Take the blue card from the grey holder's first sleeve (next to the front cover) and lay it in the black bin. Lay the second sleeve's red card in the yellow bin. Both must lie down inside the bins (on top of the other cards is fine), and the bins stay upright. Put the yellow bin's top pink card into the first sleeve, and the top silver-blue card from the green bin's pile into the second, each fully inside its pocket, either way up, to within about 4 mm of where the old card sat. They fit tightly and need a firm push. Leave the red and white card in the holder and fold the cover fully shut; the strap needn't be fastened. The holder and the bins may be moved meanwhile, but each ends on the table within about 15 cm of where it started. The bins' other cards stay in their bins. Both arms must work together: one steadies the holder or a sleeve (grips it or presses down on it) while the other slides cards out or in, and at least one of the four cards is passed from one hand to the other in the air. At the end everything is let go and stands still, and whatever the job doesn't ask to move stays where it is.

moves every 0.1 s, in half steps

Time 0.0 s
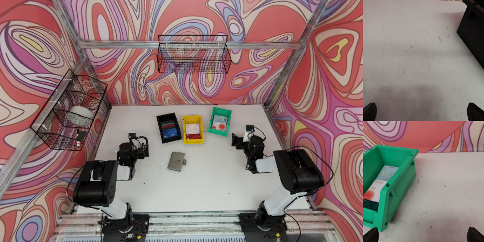C550 R587699389498531595600502502091 L443707376505549587600493498091

R498462476 L501466473
R496424452499496498500 L500432446
R472418441497484495500 L510418429491506498500
R447436446494470491500 L520428427481510497500
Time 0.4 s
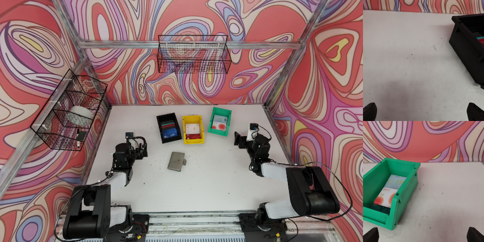C550 R586686383496527596600501504091 L443695369506546589600493497091

R447498462483472490500 L518484442468510498500
R438536467474466488500 L528516447456516497500
R430534471476460486500 L534526450450520497500
R418518470482454486500 L543512450450524497500
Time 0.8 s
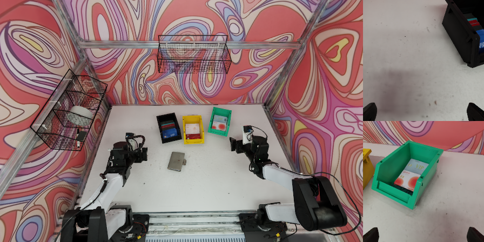C550 R577691377482540590598497521091 L446695361511562578599490494091

R410502472486450487500 L547494451453526496500
R409492474488448487500 L550490448455528493500
R409488476490448486500 L549496442453528494500
R410490474490448486500 L550500437449528493500
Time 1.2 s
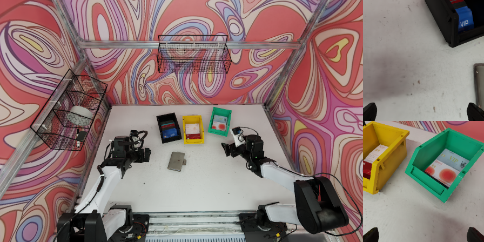C550 R565693373464549580589493544091 L452692356521576562598485485091

R411496469488448487500 L550504437447528493500
R411502467486448487500 L549502435449528493500
R411508467484448488500 L549498434449528493500
R412512465482448486500 L549496434450528490500
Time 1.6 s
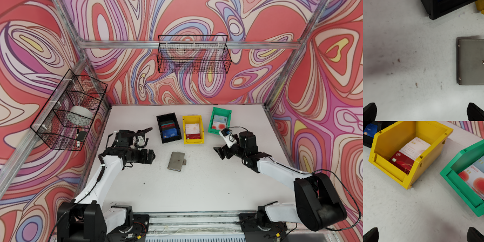C550 R552694369450557565575491565091 L459692349530587540595478477091

R414510464482448486500 L549492434450528490500
R414508463482448486500 L533494446463520493500
R415510460482448486500 L522494459476514494500
R417512458482448486500 L511494470484508496500
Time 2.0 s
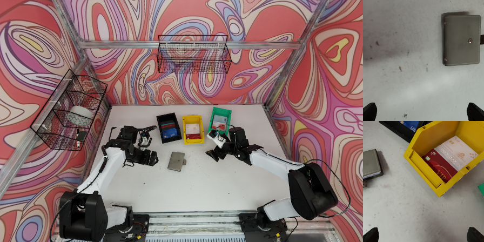C550 R540695365441565547556492582091 L463692344534591523592472474091

R419514457480448487500 L510492483491506496500
R418516455480448487500 L510490489495504497500
R417516451480448487500 L509490494495504497500
R425526449483456490500 L507492494
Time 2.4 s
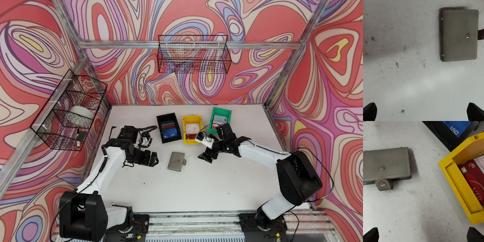C550 R527698361437573527534495594091 L463691342535591520592471473091

R437530450486466493500 L505494497
R453532454486476495500 L503500495
R463522468489484499500
R467514478494490502500
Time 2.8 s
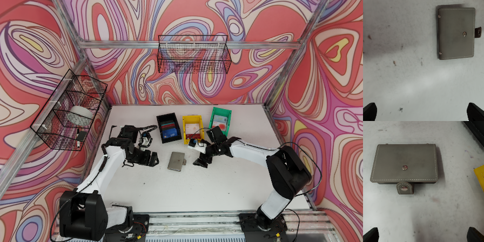C550 R521704355438577516523499597091 L464691342536591518591470473091

R471508483497492503500
R472508487497494505500
R477510490
R480514489
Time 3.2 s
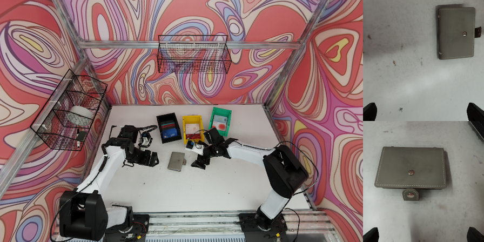C550 R518705354437576515520498598091 L464691342536591518591470473091

R482516486
R484518486
R486522485
R491516488
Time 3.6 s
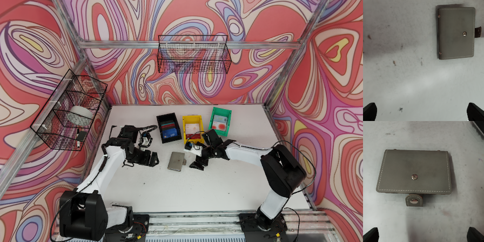C550 R516707353436576514520499598091 L464691342536591518591470473091

R493512489
R498510492
R498510492
R498510492
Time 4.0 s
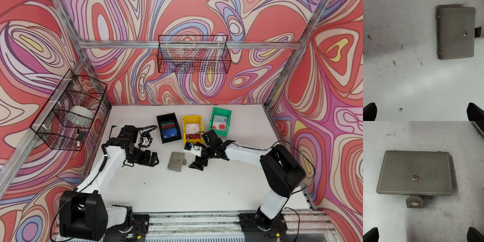C550 R515707353436575514520499598091 L464691342536591518591470473091

R498510492
R498510492
R500506492
R501502496
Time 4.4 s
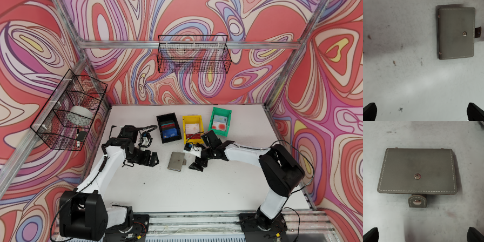C550 R515708352436576513520500598091 L464691342536591518591470473091

hold
hold
hold
R485510498497502488471
R474520496495504481471
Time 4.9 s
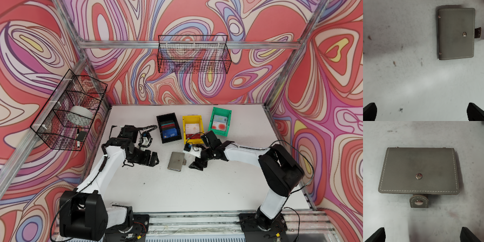C550 R514709351437577512520501598070 L464691342536591519591470473091

R471520499496504476485
R479518506498506478482
R489514513498508478482
R493514512499508480490
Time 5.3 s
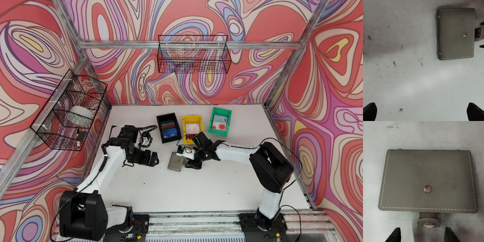C550 R509713350445583510520502598045 L464691342536591519591470473091

R494514510499506482500
R500508508500506485500
R501506510501506487500
R497506513501504489500
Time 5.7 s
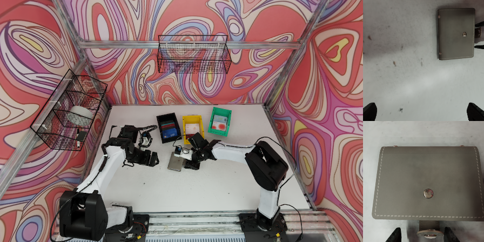C550 R508715350450586509521502598044 L464691342536591519591470473091

R495508514502504491500
R495508512502502491500
R498502509502502493500
R499496511503502495500
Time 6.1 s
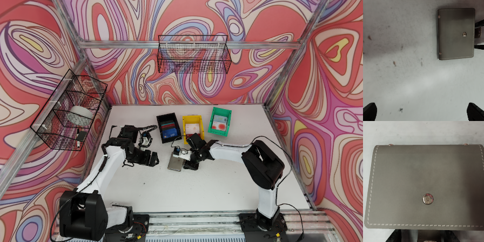C550 R507717350452587509522502598044 L464691342536591519591470473091

R499492511503502495464
R501492510503502495464
R501492510503502495482
R500494508503502497487
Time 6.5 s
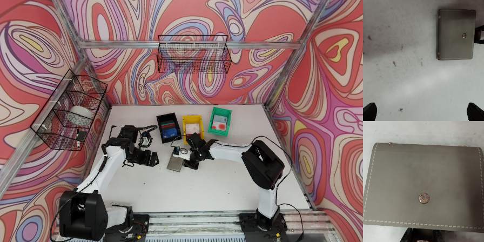C550 R507717351452587509522502598022 L464691342536591519591470473091

R500494508503502497487
R500496508501502498487
R500496506
R499498504
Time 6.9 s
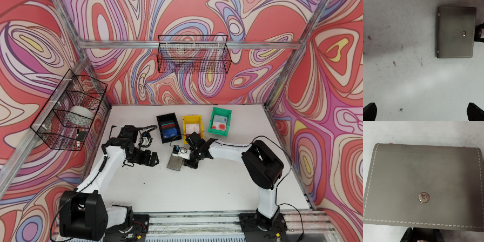C550 R507716352454588510523500597022 L464691342536591519591470473091

hold
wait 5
R518500489500492500490
R532500481500484500490
R548500471500476500490
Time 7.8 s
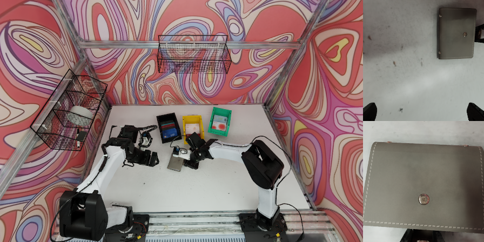C550 R508717351454588509520500598022 L464691342536591519591470473091

R556494463499472502490
R561490457499470502490
R559490456499470502490
R539490461499474502490
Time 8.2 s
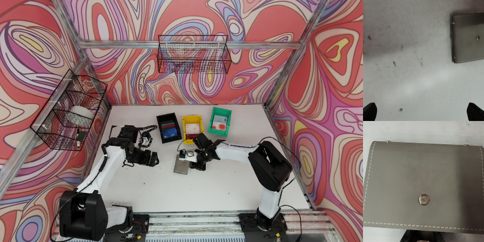C550 R517717348454589505510499600022 L464691342536591519591470473091

R536490462497476505490
R532490465497478505490
R534488464495478505490
R531488467495482505490
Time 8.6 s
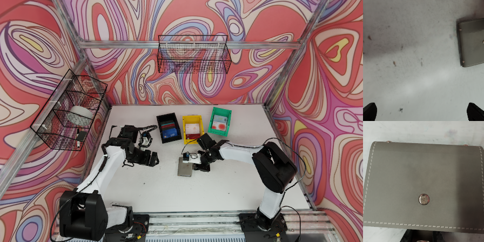C550 R521717345454589502502499600022 L464691342536591519591470473091

R520488472495486505490
R512490474495490505490
R509490477495492505526
R507490480495494505526
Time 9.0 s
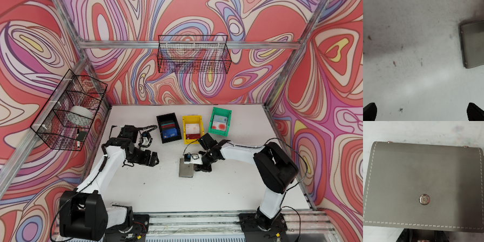C550 R522717345454589500499499600028 L464691342536591519591470473091

R507490480495494505518
R507490480495494505500
R506490484497496505500
R504494491
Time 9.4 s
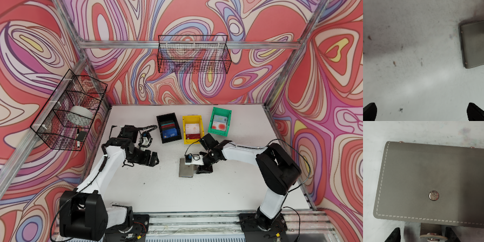C550 R523715343452588498496500600046 L464691342536591519591470473091

R501498496
hold
R504502499499502513500
R506502498498502525500
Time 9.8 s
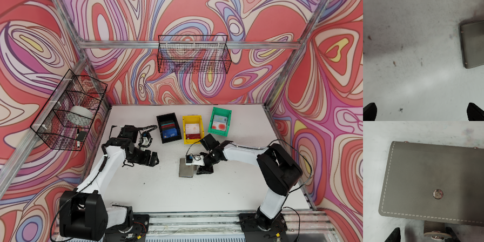C550 R524716341450586496497502600046 L464691342536591519591470473091

R506498500501504535500
R496490507503502545500
R487482512507502550500
R485480514509502551500
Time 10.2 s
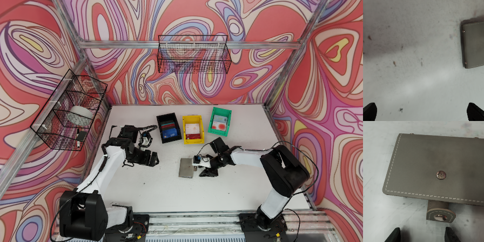C550 R527717340435576496500504600046 L464691342536591519591470473091

R485480514509502551500
R487480514509502549500
R485480514508500537500
R481480515507500525500
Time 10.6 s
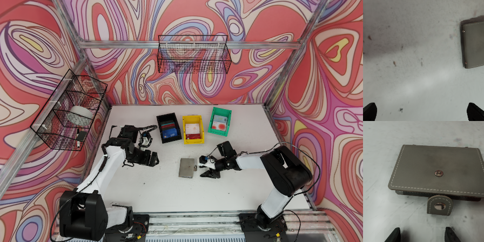C550 R528716340421562499501503600046 L464691342536591519591470473091

R479484516506498515500
R486492510503500510500
R490498509
R491502506
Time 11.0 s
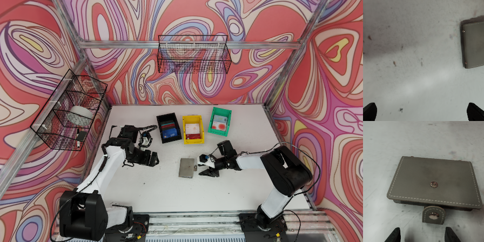C550 R526714341418558500500500600046 L464691342536591519591470473091

R495504505
R497506503
hold
hold
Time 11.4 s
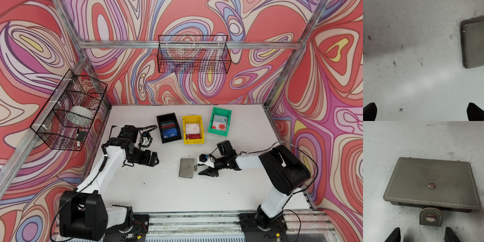C550 R525715342418557500501501600046 L464691342536591519591470473091

hold
hold
R489502505500510500500 L500500500495490489485
R480504509500520500500 L502500499488478478485
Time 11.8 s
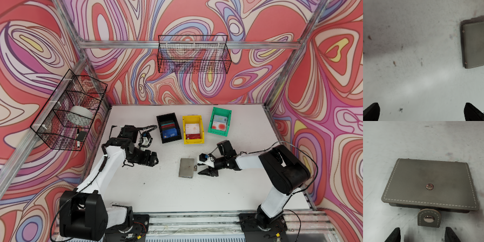C550 R525715342417556501503501600046 L464691342537591518591469474081

R472506513499522498500 L504500499483470467476
R467506517503520495500 L506500500481464459484
R467498525505516497500 L510496499480462456476
R470492526505514497500 L515494500480462454484
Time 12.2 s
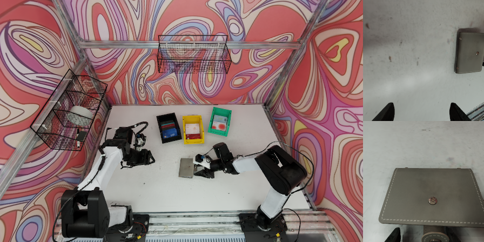C550 R520716341418557504508504600046 L463692342547587518588454494051

R478490526505510497500 L517490502480462454476
R484488527508508498500 L517490502480462454484
R480476526509508502500 L515490502481462451476
R473466524509506504500 L515488502481462451484
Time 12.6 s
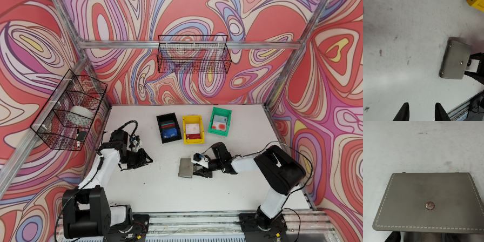C550 R518715342418557505510505599046 L464693342558579520577439516020

R453448525509506504500 L514486505488474462491
R438432531511506503500 L514482505493484475500
R423434530511506501500 L512480505500492484500
R421446529508508500500 L509484504501496487500
